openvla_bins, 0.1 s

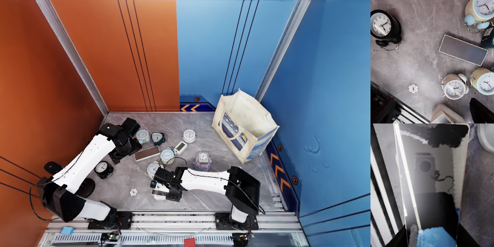R -62 352 794, -16 57 81, 13 -80 59, 58. L -288 155 773, -16 47 87, 77 -49 41, 94. Camera 901, 0 -65 -76

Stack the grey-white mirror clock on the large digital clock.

128 128 128 128 128 128 47 128 128 128 128 128 128 255
